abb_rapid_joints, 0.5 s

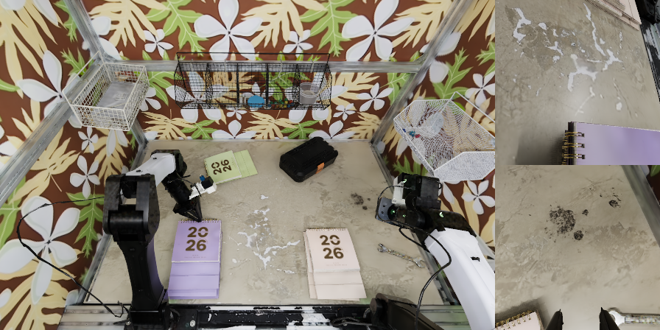R joints -12 61 49 -42 5 7, 276 -371 166, 53 -20 -82, -35 -94 0, 29. L joints 0 122 90 -84 27 89, 299 231 72, -40 -45 -80, -89 0 45, 12. Camera -45 62 795, 63 0 -78, 0 -100 0
T_ROB_R: MoveAbsJ [-11.6,61.2,48.7,-42.2,5.2,7.1], vmax, fine, tool0;
T_ROB_R: g_MoveTo 28.8;
T_ROB_L: MoveAbsJ [0.2,121.9,89.9,-83.6,27.3,89.3], vmax, fine, tool0;
T_ROB_L: g_MoveTo 12.4;

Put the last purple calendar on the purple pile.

T_ROB_R: g_MoveTo 29.2;
T_ROB_L: MoveAbsJ [-0.5,124.4,88.5,-83.6,24.6,89.1], vmax, fine, tool0;
T_ROB_L: g_MoveTo 0.0;
